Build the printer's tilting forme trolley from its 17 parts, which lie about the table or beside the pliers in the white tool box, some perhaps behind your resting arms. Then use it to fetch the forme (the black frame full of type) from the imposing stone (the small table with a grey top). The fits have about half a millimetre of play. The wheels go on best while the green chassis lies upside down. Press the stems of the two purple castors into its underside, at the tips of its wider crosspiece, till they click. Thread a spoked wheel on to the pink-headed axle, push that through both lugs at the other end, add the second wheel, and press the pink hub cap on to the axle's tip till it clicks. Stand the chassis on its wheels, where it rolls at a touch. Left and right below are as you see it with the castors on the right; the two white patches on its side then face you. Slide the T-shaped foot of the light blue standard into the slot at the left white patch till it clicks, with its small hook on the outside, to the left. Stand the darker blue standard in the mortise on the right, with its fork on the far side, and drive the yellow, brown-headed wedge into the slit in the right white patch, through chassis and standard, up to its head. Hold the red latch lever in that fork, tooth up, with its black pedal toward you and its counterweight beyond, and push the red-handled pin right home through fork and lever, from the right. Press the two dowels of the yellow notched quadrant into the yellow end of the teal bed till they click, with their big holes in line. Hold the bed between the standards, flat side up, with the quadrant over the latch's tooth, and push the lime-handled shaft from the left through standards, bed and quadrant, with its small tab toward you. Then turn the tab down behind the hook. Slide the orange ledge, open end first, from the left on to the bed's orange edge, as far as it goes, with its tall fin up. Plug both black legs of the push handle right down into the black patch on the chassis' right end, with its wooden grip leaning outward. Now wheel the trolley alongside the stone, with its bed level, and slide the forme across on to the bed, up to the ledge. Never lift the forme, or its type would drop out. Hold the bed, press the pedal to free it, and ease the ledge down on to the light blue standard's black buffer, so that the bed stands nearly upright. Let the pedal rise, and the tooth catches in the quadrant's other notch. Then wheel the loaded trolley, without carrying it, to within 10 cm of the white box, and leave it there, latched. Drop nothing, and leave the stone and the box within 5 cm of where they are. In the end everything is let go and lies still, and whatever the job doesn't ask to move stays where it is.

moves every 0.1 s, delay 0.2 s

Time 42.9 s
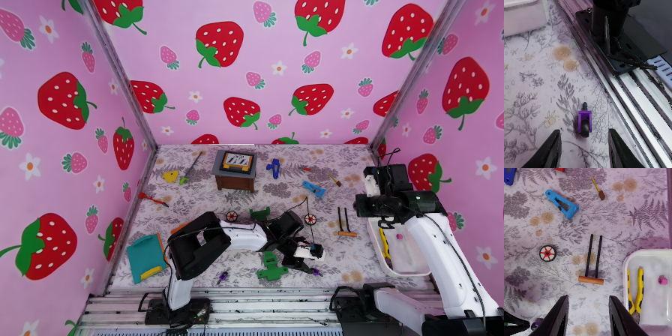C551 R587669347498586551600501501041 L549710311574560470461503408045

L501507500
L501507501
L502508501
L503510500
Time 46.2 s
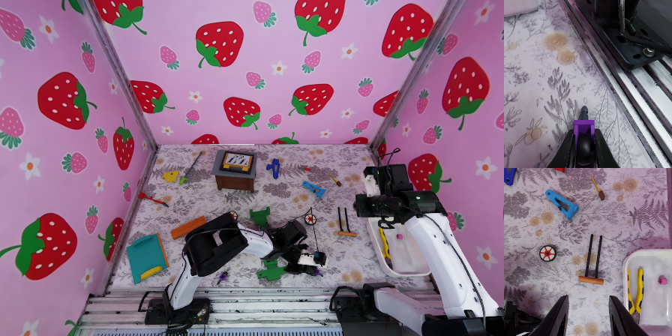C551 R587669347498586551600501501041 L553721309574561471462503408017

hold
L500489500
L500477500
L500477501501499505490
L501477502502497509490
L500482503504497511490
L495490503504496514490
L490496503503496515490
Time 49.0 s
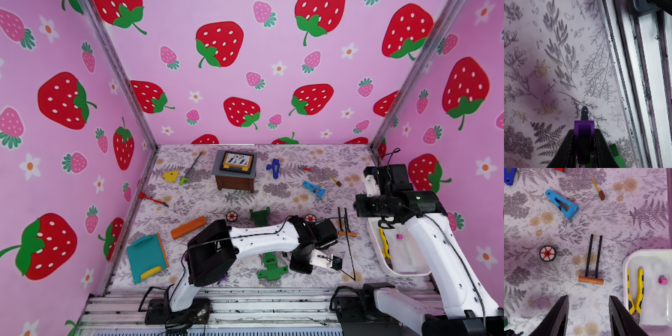C551 R587669347498586551600501501041 L540708311517598498469504405017

L453482502509502526490
L461492502507501521490
L469502501504501516490
L476508502502500512490
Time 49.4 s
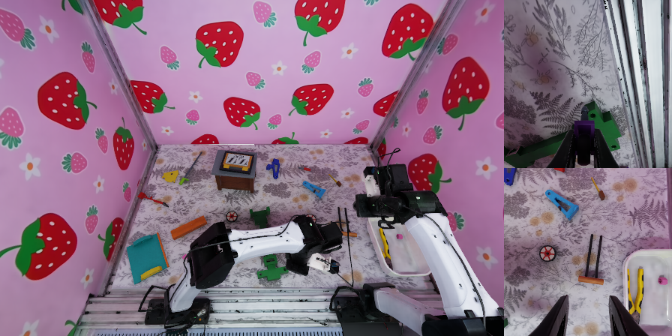C551 R587669347498586551600501501041 L531702311498600507465506406017

L480511501501500510490
L481513500501500509490
L483513499501500508490
L485513500501500507490
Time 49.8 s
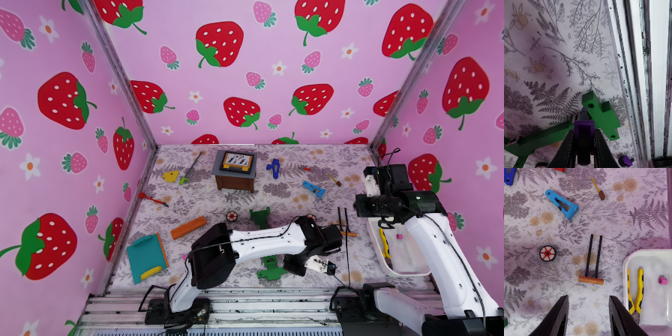C551 R587669347498586551600501501041 L528704311493599508465505407017

L488509500501500505490
L489506500500499505490
L489504500500499505490
L489503500500499505490
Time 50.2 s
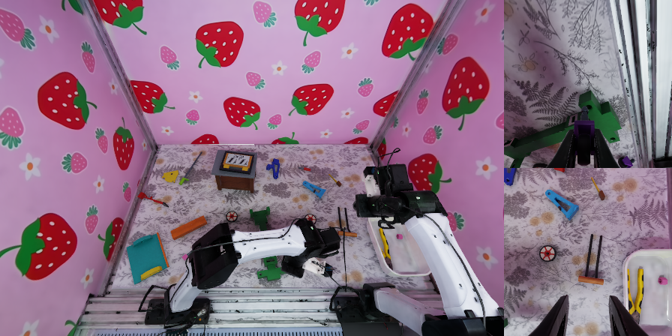C551 R587669347498586551600501501041 L527706311491599509464505407017

L489503500500499505490
L490503500500499505490
L490503500500499505490
L490502500500500504490
L491501499500500503490
L494500500
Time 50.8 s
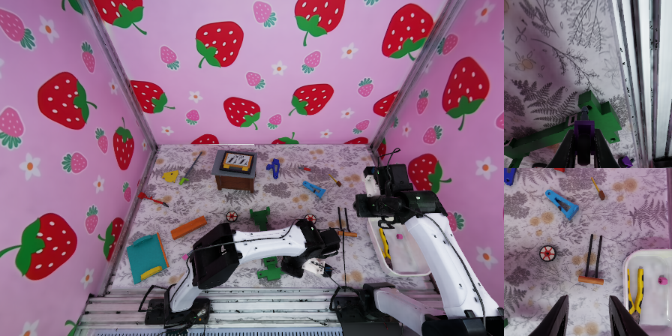C551 R587669347498586551600501501041 L526707311489599509465505407018

L498497500
L501496500
L501497500
L502497501
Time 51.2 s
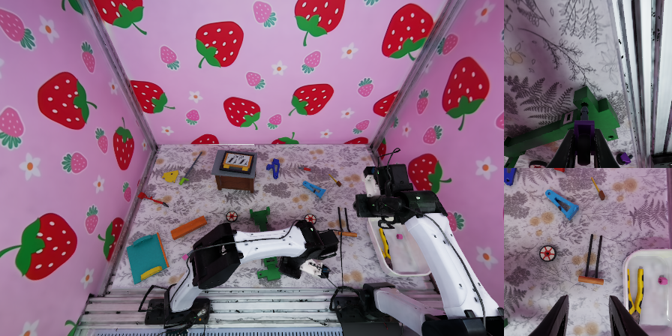C551 R587669347498586551600501501041 L524708310486599509465503407018

L502497501
L502497500
L502497500
L502497501
L502497501
L502497500
L502497500
L502497500
L502497501
L502497500
L502498500
L502498500
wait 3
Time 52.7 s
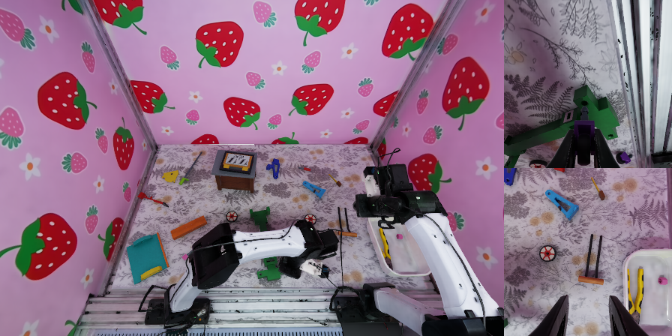C551 R587669347498586551600501501041 L524707311486599509465504407018

hold
L498502502
L496504503500500501490
L495506504
L494508504
L493508503
L493507503
L495505502
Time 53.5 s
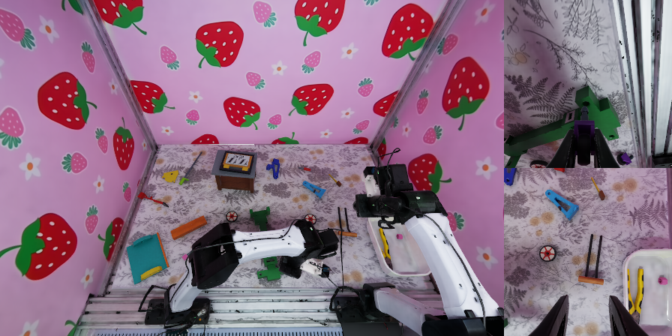C551 R587669347498586551600501501041 L524707311487599509465504406018

L496505502
L495505501
L495505501
L496504501
L497503501
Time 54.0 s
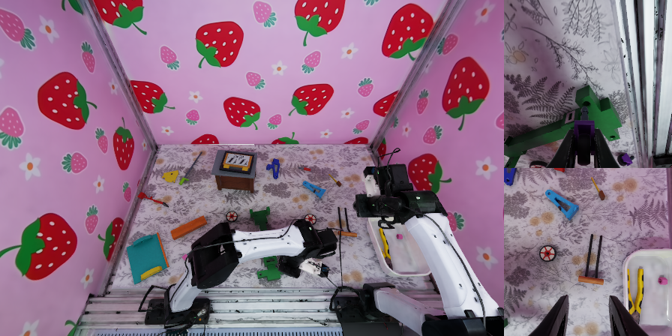C551 R587669347498586551600501501041 L524708311487599509465504407018

hold
hold
hold
hold
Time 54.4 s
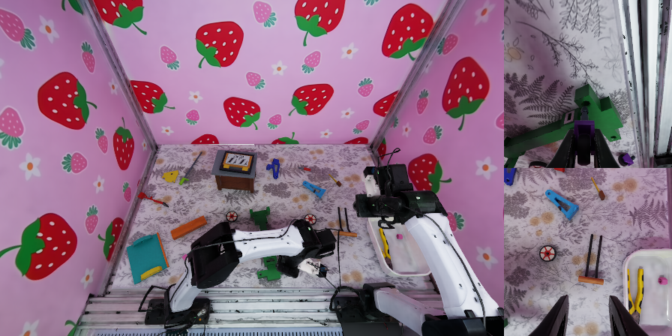C551 R587669347498586551600501501041 L523709312486599509464503407018

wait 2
L500501500
L500503500
L500504500
L500506500
L500506500
L501507500
L501507500
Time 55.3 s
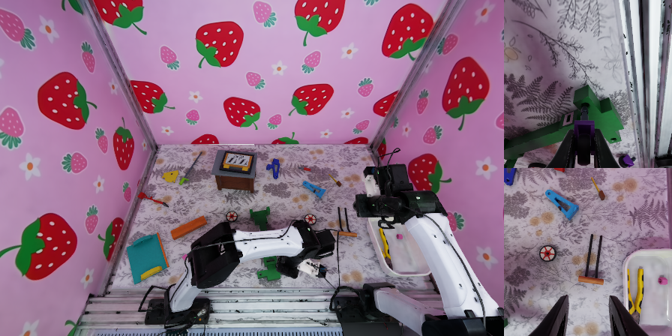C551 R587669347498586551600501501041 L523710311486599509464503407018

L500505500
L500505500
L500504500
L500503500
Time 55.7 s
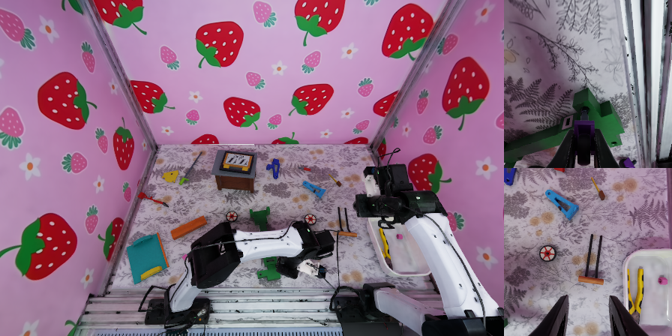C551 R587669347498586551600501501041 L523711311487599509464504407018

L500503500
L500503500
L500503500
L500503500
L500503500
L500503500
L500503500
L500503500
L500503500
L500503500
L500503500
L499502500
L499502500
L499502500
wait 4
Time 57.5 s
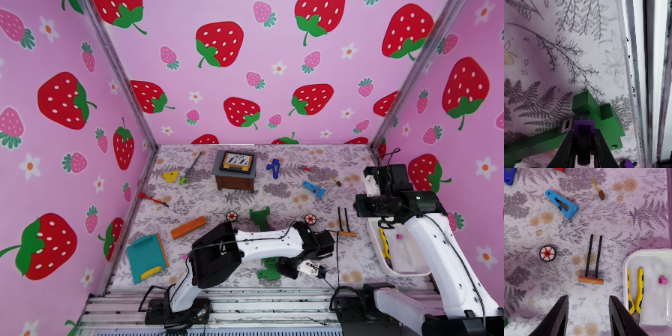C551 R587669347498586551600501501041 L523712311486599509464503407018

L500502500
L500505500
L500505500
L500507500
L501508500500500501490
L501508500
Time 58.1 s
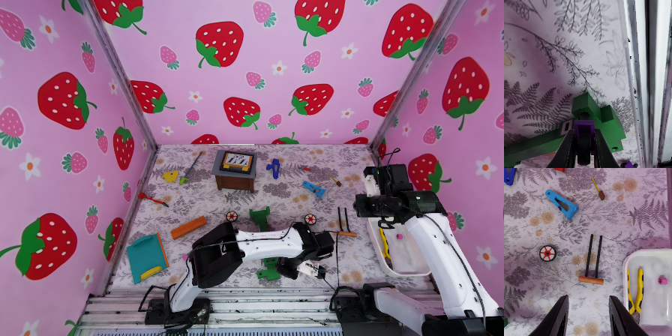C551 R587669347498586551600501501041 L523713311486599509464504407018

L500508500
L499507499
L499504499
L499502499
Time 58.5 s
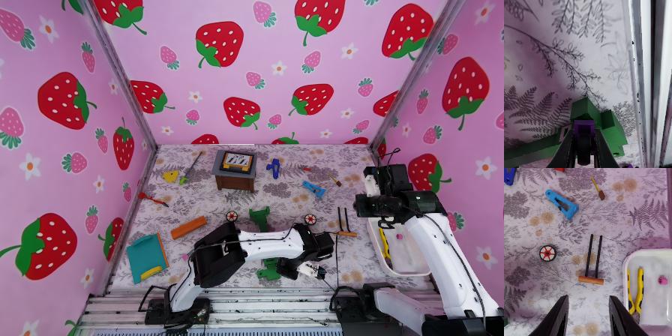C551 R587669347498586551600501501041 L523715312486599509464503407018

L500501499
hold
L500500499
L500500499
L500500499
L501500499
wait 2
L500500500500500500516
L500499500500500500516
L500493500500500500514
L500487499
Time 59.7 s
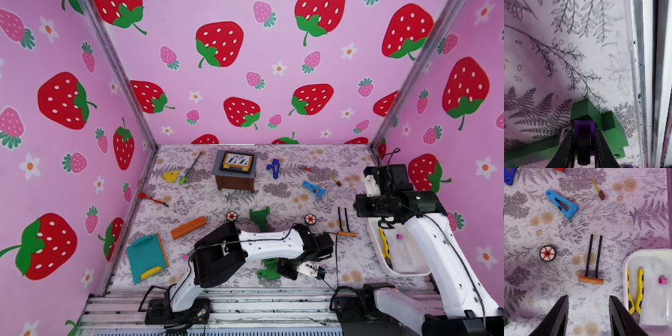C551 R587669347498586551600501501041 L523715312486598509464504407025

L495479501
L491471503
L492474502
L496475503
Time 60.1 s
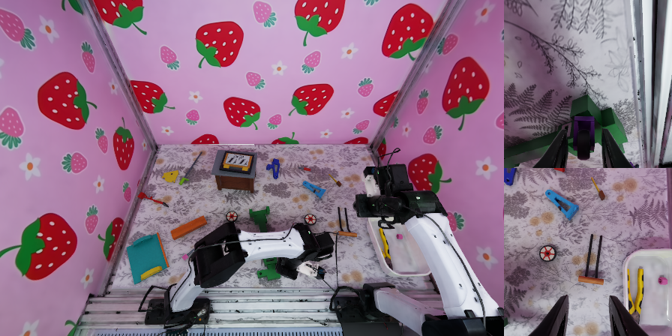C551 R587669347498586551600501501041 L522714312484598509464503407032

L500479502501500497500
L501482502501501497500
L501483502500501497500
L502484501500501496500
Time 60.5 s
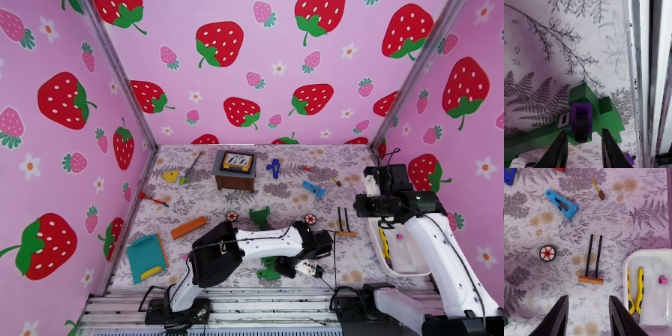C551 R587669347498586551600501501041 L520712312482598509465502407032

L502485501500500496500
L502489501
L501495500
hold
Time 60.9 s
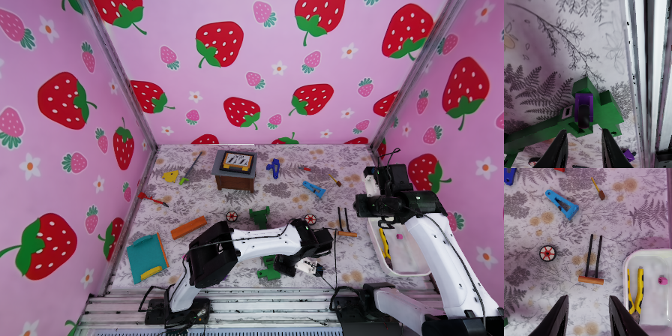C551 R587669347498586551600501501041 L521707313485598510464504407032

L499503499
L499503499
L499503499
L499503499
L499503499
L499503499
L499503499
L499502499
L500502499
hold
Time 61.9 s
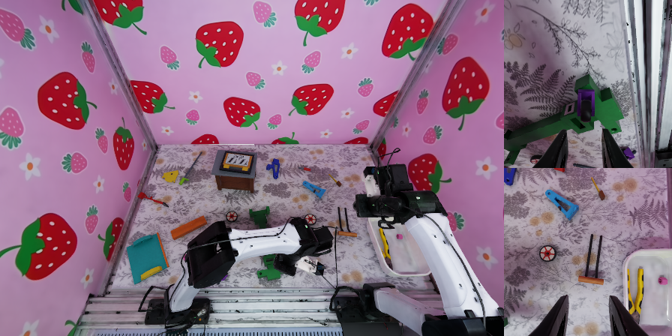C551 R587669347498586551600501501041 L520707313485598510464504407032

hold
L501502500500500500468
L501502500500500500468
L501504500500500500488
L501507500
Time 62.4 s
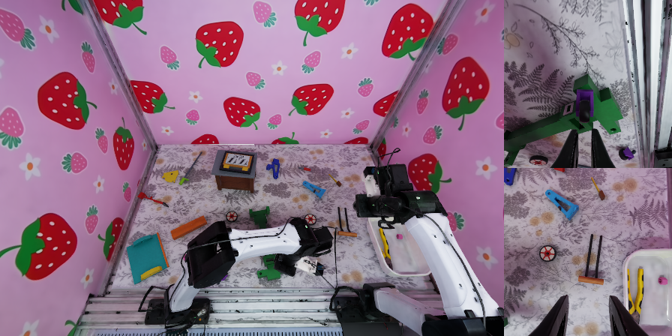C551 R587669347498586551600501501041 L520707313485598510464504407006

L501510500
L501512500
L499514500500500501500
L497516499499500503500
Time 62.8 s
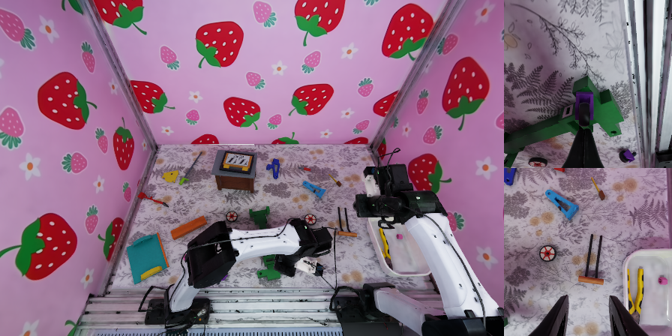C551 R587669347498586551600501501041 L520709313485598510464504407000

L497517498499500504500
L497518498498501504500
L499516498499501503500
L501512499
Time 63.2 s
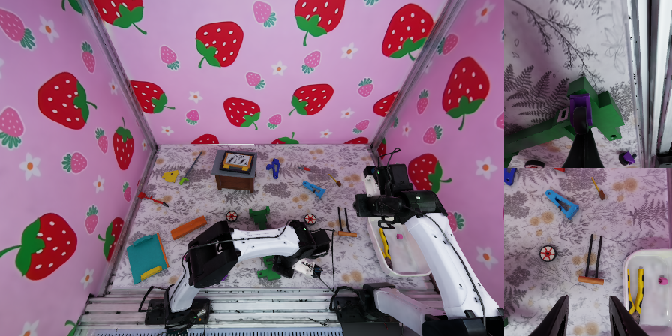C551 R587669347498586551600501501041 L519711312483598509464502407000

L506503501500500499500
L509497502501500497500
L511494503502500496500
L513491504502500495500
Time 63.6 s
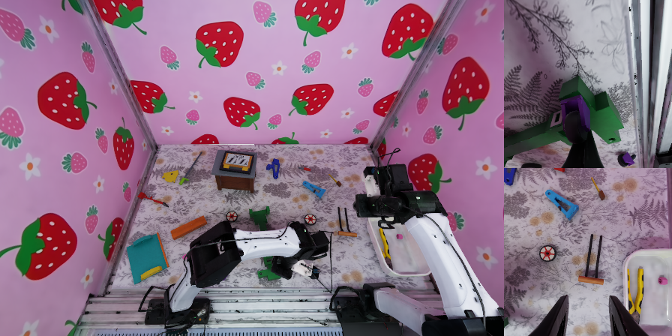C551 R587669347498586551600501501041 L518713312481598508464501407000

L512491504502500495500
L512492503502500495500
L510493503502500496500
L510493503502500496500
L509493503502500496500
L509493503502500496500
L509494502501501496500
L507495502501501497500
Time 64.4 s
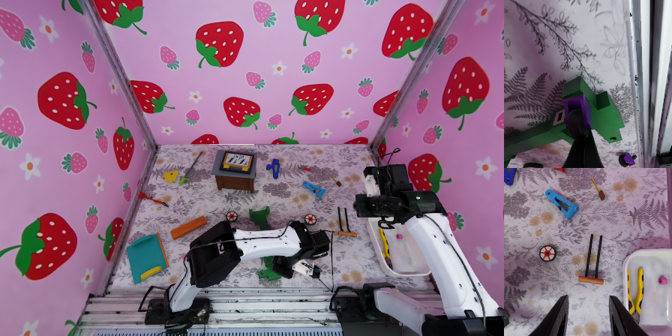C551 R587669347498586551600501501041 L519712312482598509464502407000

L505497501
L502498500
hold
hold
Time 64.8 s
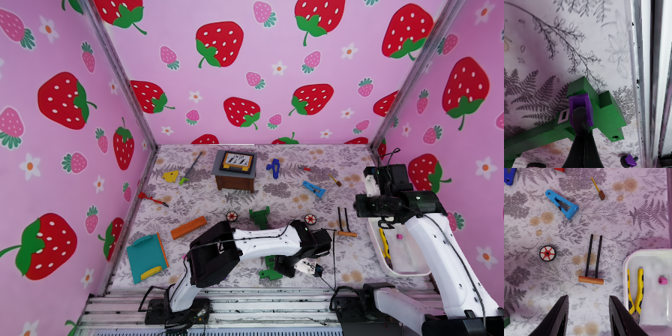C551 R587669347498586551600501501041 L520711313484598510464503407000

hold
hold
hold
hold
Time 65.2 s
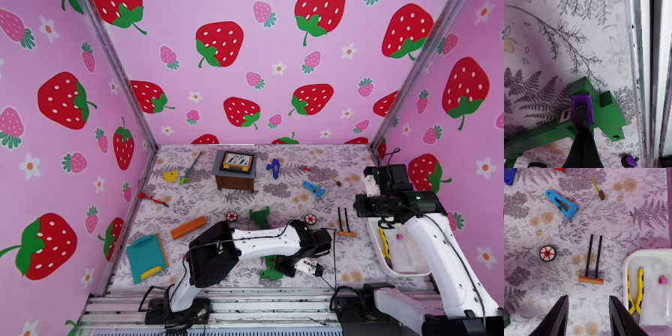C551 R587669347498586551600501501041 L521711313485598510464504407000

R493486498501495500500 L499491500
R486473497501490500500 L499482500
R482460494502486500500 L496477504500497500500
R478456492502483501500 L492476506500495500500
R478462488499482501500 L486480507500494501500
R474467485497479501500 L479482515500489500500
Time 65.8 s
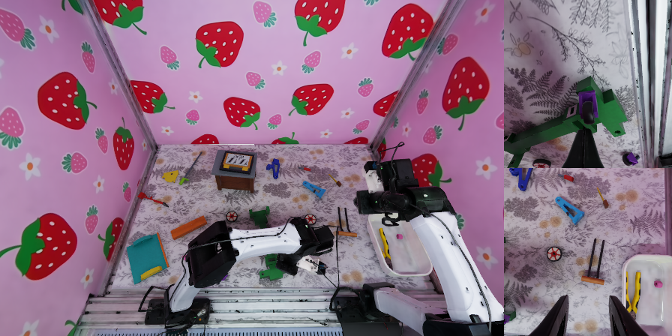C551 R584660346495584554600501508041 L523707314489599511464506407000

R470470484496475501500 L476483521500484499500
R466479486496473501500 L472483526500480498500
R464488490496472501500 L468486525500479498500
R462500495496471501500 L466489522499478498500
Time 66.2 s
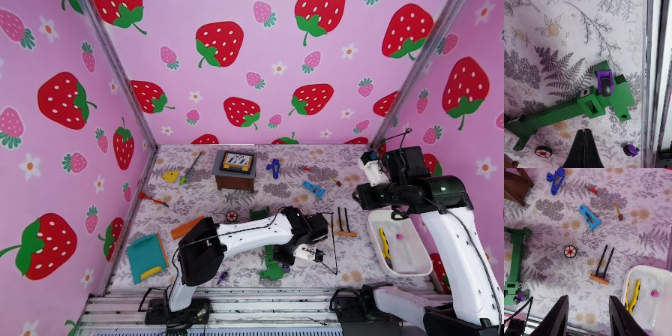C551 R577648344484583553596501527041 L520700320493599512474510404000

R461505500496471501500 L467490520499479497500
R459510504498471502500 L469490519499478496500
R457512506499471502500 L469490519500478496500
R455515507500471503500 L470491518500478495500
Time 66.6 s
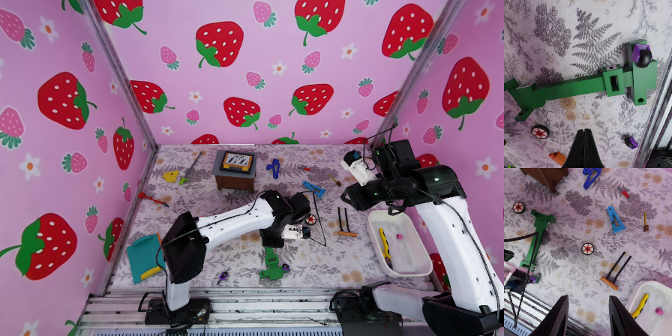C551 R566648343469586542584504554041 L509693330496599513499513401000

R454520508500471504500 L470492518501479495500
R453523507500471504500 L470492516501479495500
R453523506501471505500 L470492516501479494500
R452522503501471506500 L469492515501478494500
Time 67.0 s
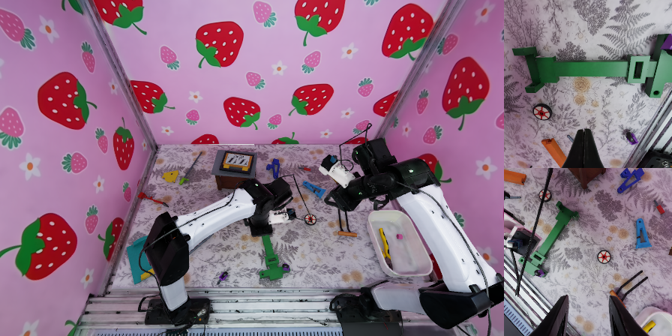C551 R556653344460586532569506572041 L501689337500599516518516403000

R452523501501471507500 L469493514501478494500
R453523497501472507500 L469494512501478494500
R453524494501472507500 L469495511501479494500
R465516495501479506500 L479499506500485496500
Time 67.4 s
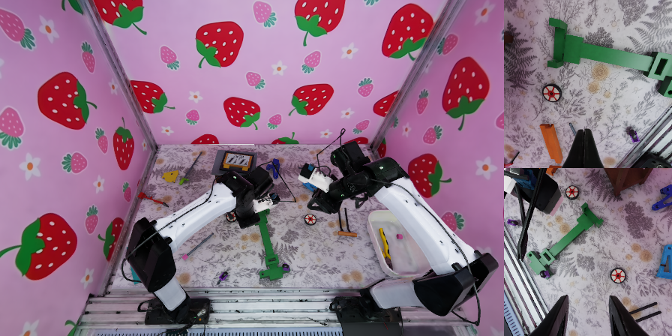C551 R543661344451585518547508588041 L491684342503598520539517410000

R466516493501479507500 L480498506500485496500
R464519490501478507500 L478498506500484495500
R470516490500481506500 L481500504500486496500
R468520487499480506500 L477499505501484495500
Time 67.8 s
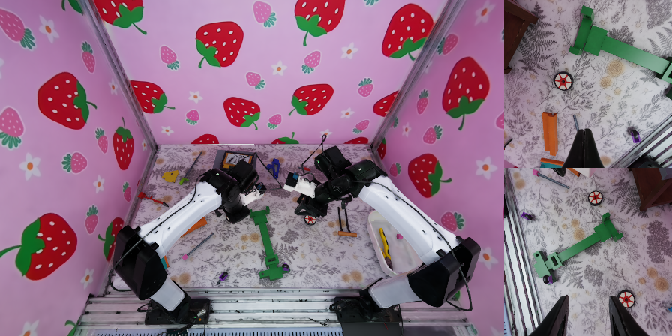C551 R533668342444583507525509596041 L482681346505597524556517419000

R467521486499478507500 L477498505501484495500
R471517486499482507500 L482500503500487496500
R470520483498480507500 L478499504501485496500
R469521480499479508500 L477499503501484495500
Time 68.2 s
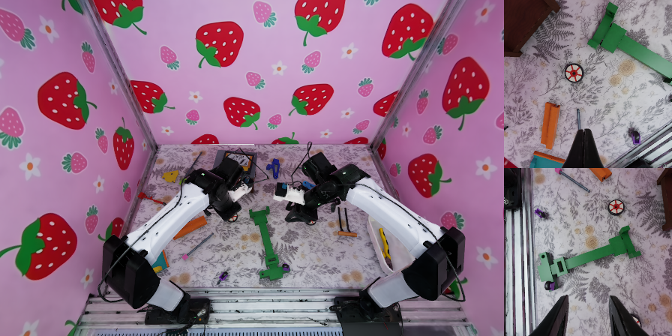C551 R526673339441581498509509599041 L475679347506596527567517427000

R473517482499482507500 L480501503501486496500
R472521478498480507500 L478499503502485495500
R471521477498479508500 L478499503502484495500
R476518479498482508500 L481501502501486496500
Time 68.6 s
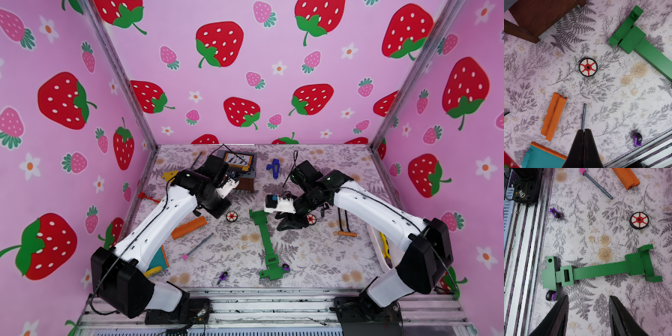C551 R519679335440579487491509599041 L468677348506595531577516438000

R475521475497481508500 L479500502502485495500
R473521474497479509500 L479500501502484495500
R475517477497482508500 L481502501501486495500
R473520475497481508500 L481500501502486495500
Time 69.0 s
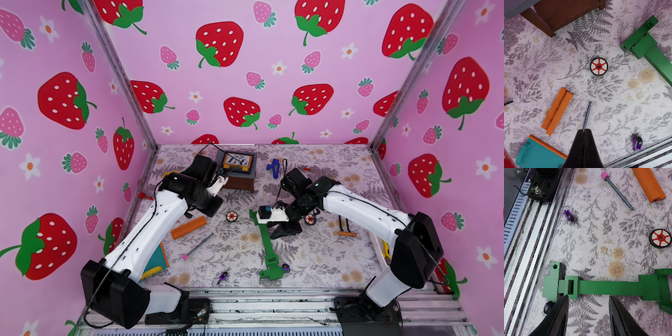C551 R513685329439576477474508596041 L461675349505593536585515450000

R471519474497481509500 L480500501502485495500
R473517476497482509500 L482502500502486495500
R469519477496482508500 L482501500502486495500
R466518479496483509500 L483501499502487495500
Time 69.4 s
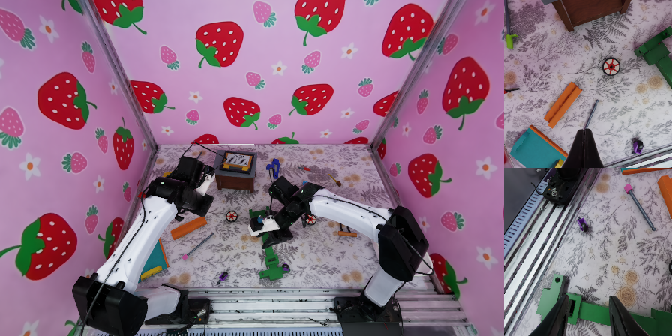C551 R505691324439572466457506590041 L454673348503592540592513463000

R462517480496483509500 L481501500502486495500
R458515481497483510500 L481501499503486495500
R458513482497484510500 L482502499503486495500
R460512483497486510500 L484502499503487495500
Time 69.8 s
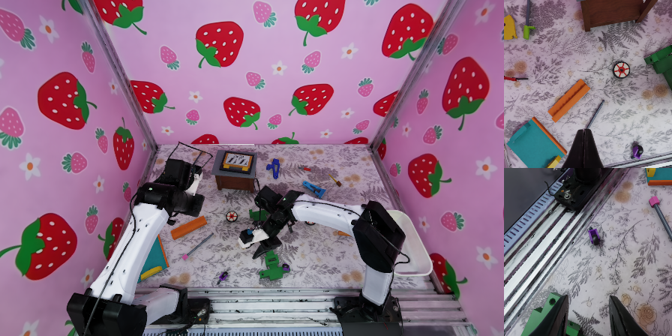C551 R496699318443569455443506582041 L448671347501590544597510476000

R470510485496489508500 L488503500502490496500
R476509486496491507500 L490503501501491496500
R480507487496492506500 L492504501501492497500
R481507487496492505500 L492504501501492497500
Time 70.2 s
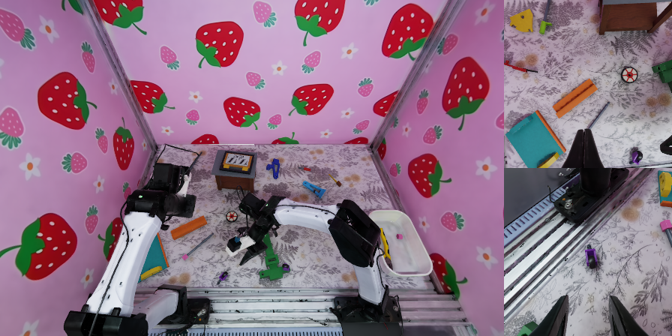C551 R485704315444565448434502575041 L443670346499588548599508488000

R483507486496493504500 L493504501501493497500
R486507487496494504500 L493504502501494497500
R488506488496494503500 L494505502500494498500
R488505489496495503500 L495505502500495498500
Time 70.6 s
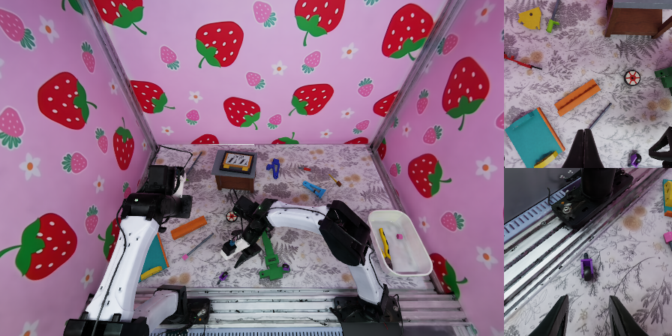C551 R481707313445563446430500571041 L440669345498587549600506494000

R488505490496495503500 L495505502500495498500
R490506488495495503500 L494505502500495498500
R491505489495495502500 L496505502500496498500
R493504490495496502500 L498505503500497498500
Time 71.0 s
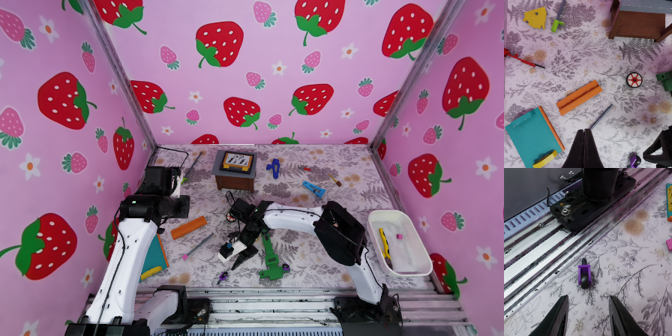C551 R478708312445563444428499569041 L439669345497586550600505498000

R495502491496496502500 L499506503500497498500
R497501491496497501500 L499506503
R497501491496497501500 L499506503
R497501491495497501500 L499505504
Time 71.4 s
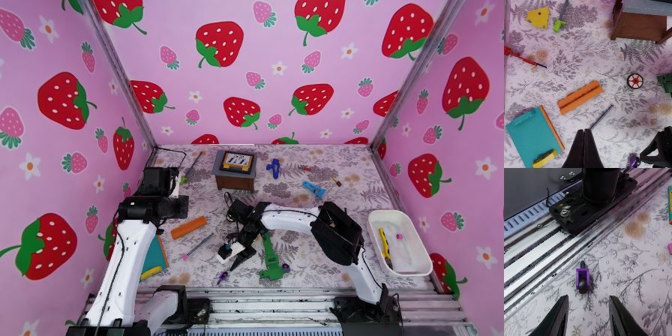C551 R477709311446562443427498568041 L438668344496586551600505499000

R498502493496497500500 L499505503
R500502495497498500500 L500504503
R501500497 L500503502
R502499498 L500502501
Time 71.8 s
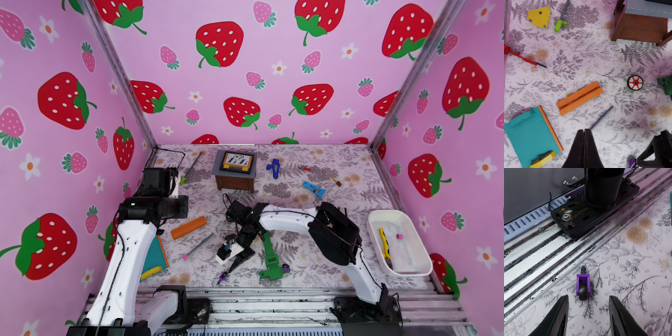C551 R475709310446560441425498566041 L438669345496586551600504501000

R502500499
hold
hold
hold
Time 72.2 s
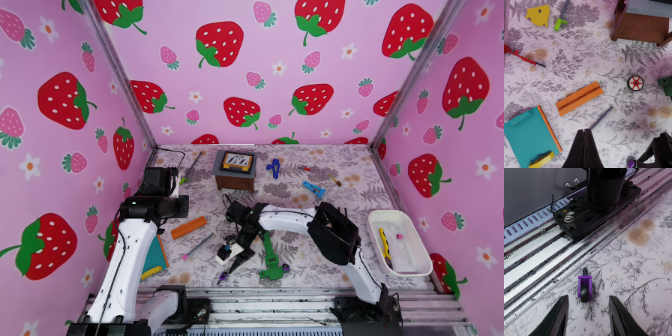C551 R476709309446559440425499566041 L438670345496586551600503501000

hold
R499503499
R499506498
R498508497
R499511497
R500511497
R500514497
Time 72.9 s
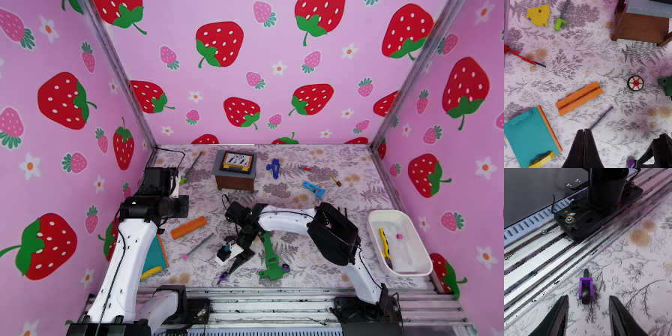C551 R475709309447559439424499565041 L438670345496586551600503501000

R500515497
R499516497
R499516496
R500514498500502497500
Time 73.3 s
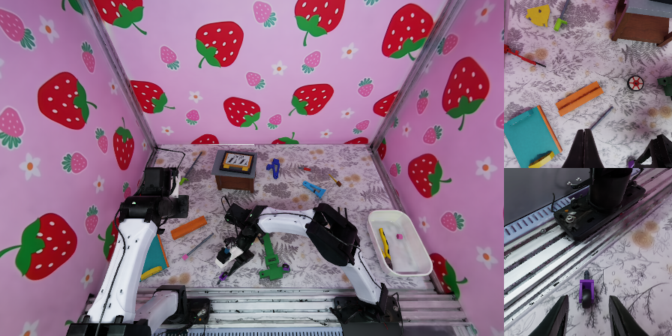C551 R475711308447559439424498565041 L438670345496586551600503501000

R499514498500502497500
R499514499500502498500
R499516498500502498500
R499518498500502497500
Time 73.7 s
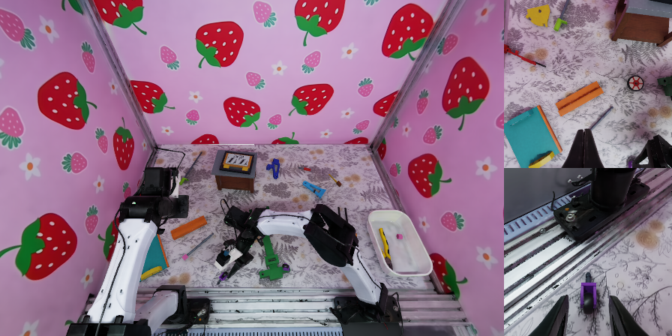C551 R474713307447558439424498565041 L438670345496586551600503501000

R499515499500502497500
R499515499500502498500
R498514499500502498500
R498516499501502498500
